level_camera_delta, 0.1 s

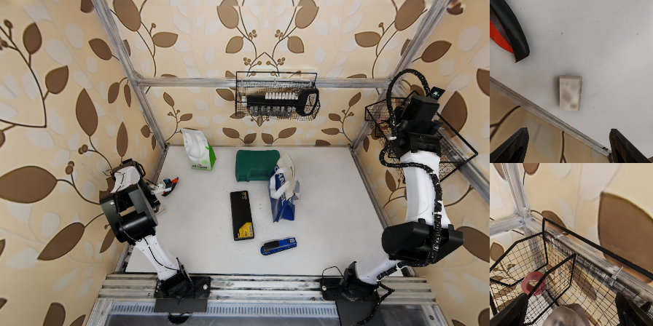R 578 433 551, 70 23 67, 69 -1 -72, 84. L -419 805 430, -1 100 1, 63 2 -78, 80. Camera 888, 0 77 64, 100 1 0

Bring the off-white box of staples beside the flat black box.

R500500500500500500501 L502502494497500498499
